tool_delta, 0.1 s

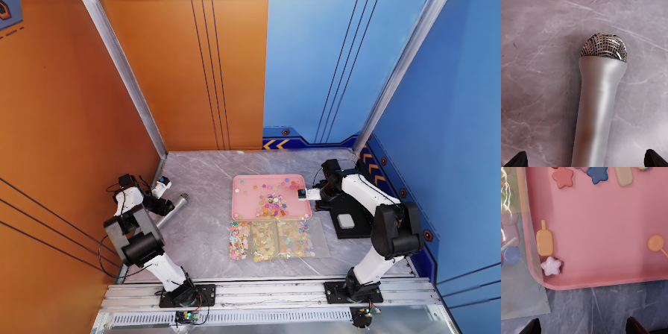R 277 806 482, -24 96 16, 2 -16 99, 61. L -396 800 478, 21 88 43, 90 -1 -43, 81. Camera 887, -1 75 66, 100 2 0

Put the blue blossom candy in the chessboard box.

R549518514501515506494 L500500500500500500501
